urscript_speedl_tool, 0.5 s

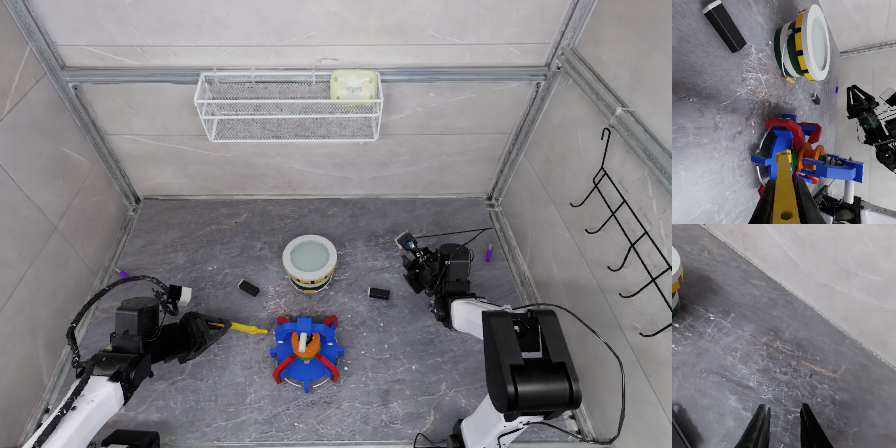R 187 772 559, -32 43 85, 79 -38 49, 22. L -237 757 362, 67 52 53, 56 -82 11, 10. Camera 885, 0 76 65, 100 0 0

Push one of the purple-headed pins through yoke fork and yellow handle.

speedl(in_tool([-0.087, 0.117, 0.008, -0.25, -0.40, 0.51]), a=5) # right
rq_move(189) # right
speedl(in_tool([-0.003, 0.005, -0.001, -0.03, -0.01, 0.02]), a=5) # left
rq_move(255) # left
